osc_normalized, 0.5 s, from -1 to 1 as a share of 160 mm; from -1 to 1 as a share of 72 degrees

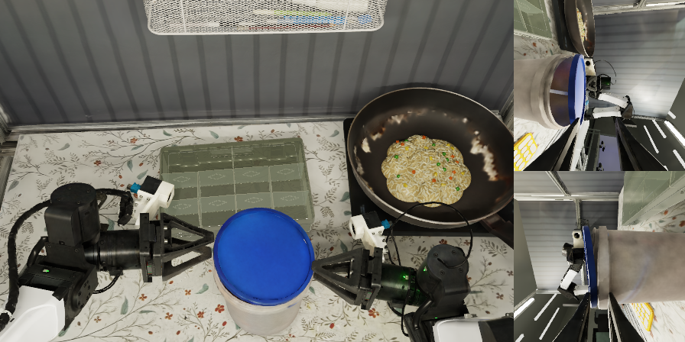R 324 -93 164, 18 98 0, 0 0 -100, 23. L 327 82 243, 13 -98 -14, -1 -14 99, 48. Camera -5 -8 921, 56 2 -83, 1 -100 -1

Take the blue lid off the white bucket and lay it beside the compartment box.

[0.000, 0.000, 0.000, 0.000, 0.000, 0.000, 1.00, 0.014, -0.033, -0.016, 0.057, 0.007, 0.003, -0.03]
